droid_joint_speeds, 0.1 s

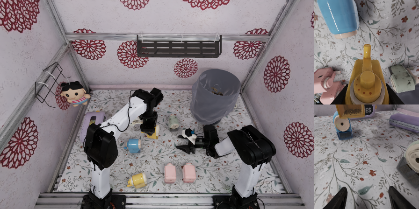R joints 18 110 30 45 -52 -27, 300 -66 38, 24 90 -36, 97 -26 -1, 64. L joints -32 111 105 -81 5 -114, 310 93 158, 1 -10 -100, 99 -15 2, 47. Camera -131 59 879, 65 0 -76, 0 -100 0

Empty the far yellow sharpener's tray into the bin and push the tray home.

[0.00, 0.00, 0.00, 0.00, 0.00, 0.00, 0.29, -0.19, 0.42, 0.61, -0.13, 0.01, 0.03, 0.60]
